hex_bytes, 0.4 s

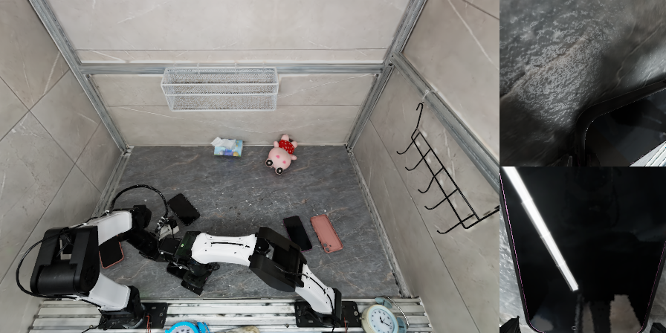R -153 863 228, 1 100 -4, 40 3 92, 80. L -290 870 287, 50 84 -20, 78 -54 -33, 12. Camera 888, 0 77 64, 100 0 0

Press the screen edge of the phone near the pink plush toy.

8008008008008008002067EB80A815800800800DBB
